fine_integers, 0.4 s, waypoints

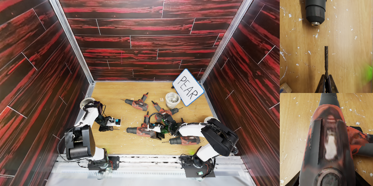R 190 -22 30, 7 73 -68, 100 -7 2, 68. L 198 271 80, -10 -37 -92, -99 6 9, 4. Camera -134 62 897, 63 0 -78, 0 -100 -1
19035,-2240,2962,-18040,-16916,-8127,6835,19841,27105,7964,19248,-20131,2903,388

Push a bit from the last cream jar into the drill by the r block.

18269,-2106,3194,-17812,-16947,-7801,2697,19841,27106,7965,19249,-20132,2904,0
